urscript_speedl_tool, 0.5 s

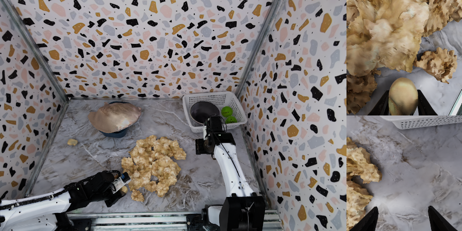R 182 765 426, -1 92 38, 100 -1 4, 66. L -207 893 265, 46 83 32, 58 -1 -81, 36. Camera 930, 3 78 63, 100 -4 0

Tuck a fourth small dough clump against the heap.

speedl(in_tool([0.000, 0.000, 0.000, 0.00, 0.00, 0.00]), a=5) # right
rq_move(72) # right
speedl(in_tool([0.025, -0.001, 0.030, 0.00, 0.04, -0.02]), a=5) # left
rq_move(160) # left
